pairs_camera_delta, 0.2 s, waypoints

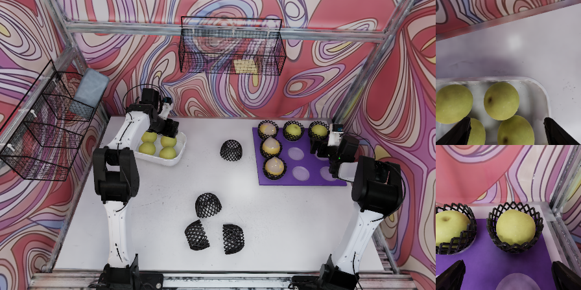R 461 -18 1060, -1 -49 87, 100 4 3, 95. L -212 -64 1007, 16 16 97, 95 23 -19, 80. Camera 886, 3 -62 -78

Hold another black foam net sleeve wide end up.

R: position x=-39 y=+36 z=-56 rotation rx=-7.2 ry=-1.9 rz=-3.1 grip=+1 | L: position x=-10 y=+9 z=+12 rotation rx=-1.3 ry=-2.6 rz=-0.4 grip=-1
